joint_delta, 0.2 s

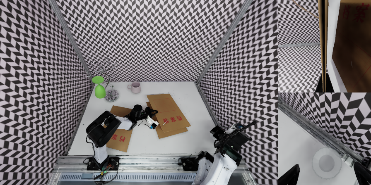R joints -50 27 22 -31 -2 -1, 155 -476 129, 54 -59 -60, -74 -68 0, 93. L joints -39 108 44 50 28 96, 318 -59 109, 35 -91 -22, -11 19 -97, 2. Camera -42 66 798, 63 1 -78, 0 -100 -1

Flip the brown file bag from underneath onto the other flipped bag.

R500500500499500500501 L500552489569499504498
